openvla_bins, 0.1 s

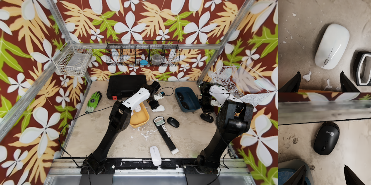R 501 139 792, 33 71 63, -9 68 -72, 67. L 115 102 853, 27 51 81, 46 67 -58, 65. Camera 795, 0 -63 -78

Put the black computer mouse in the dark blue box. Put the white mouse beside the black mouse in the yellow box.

131 133 130 131 138 132 177 132 129 129 129 135 134 176
